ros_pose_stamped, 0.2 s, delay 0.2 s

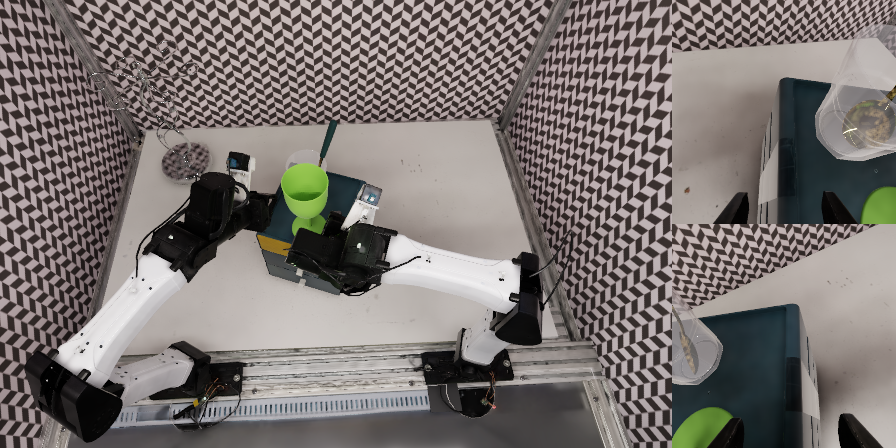R 240 -50 271, 83 -13 -54, -30 -93 -24, 58. L 309 130 265, 74 -41 -54, -35 -91 21, 41. Camera -165 7 971, 50 -3 -87, -5 -100 0
right_pose: {position: {x: 0.2398, y: -0.0500, z: 0.2712}, orientation: {x: -0.855, y: 0.191, z: -0.480, w: 0.033}}
right_gripper: {position: 0.0579}
left_pose: {position: {x: 0.3089, y: 0.1301, z: 0.2646}, orientation: {x: 0.870, y: -0.111, z: 0.446, w: 0.178}}
left_gripper: {position: 0.0413}

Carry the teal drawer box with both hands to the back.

right_pose: {position: {x: 0.2465, y: -0.0518, z: 0.2614}, orientation: {x: -0.853, y: 0.201, z: -0.481, w: 0.003}}
right_gripper: {position: 0.0454}
left_pose: {position: {x: 0.3120, y: 0.1309, z: 0.2635}, orientation: {x: 0.869, y: -0.103, z: 0.451, w: 0.174}}
left_gripper: {position: 0.0339}
